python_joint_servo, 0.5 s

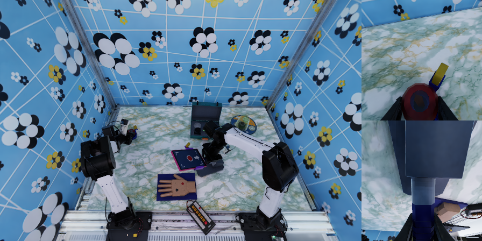R joints 34 106 80 -60 -20 101, 266 -61 84, -15 31 -94, -92 -39 2, 25. L joints 21 113 54 22 32 23, 471 391 46, 81 -25 -53, -30 -95 -1, 45. Camera -119 67 883, 64 0 -77, 1 -100 0
right.servo_j([0.597, 1.856, 1.399, -1.055, -0.341, 1.767])
right.gripper.move(0.025)
left.servo_j([0.374, 1.979, 0.943, 0.378, 0.556, 0.398])
left.gripper.move(0.045)

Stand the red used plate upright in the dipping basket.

right.gripper.move(0.000)
left.servo_j([0.376, 1.964, 0.955, 0.386, 0.567, 0.401])
left.gripper.move(0.000)
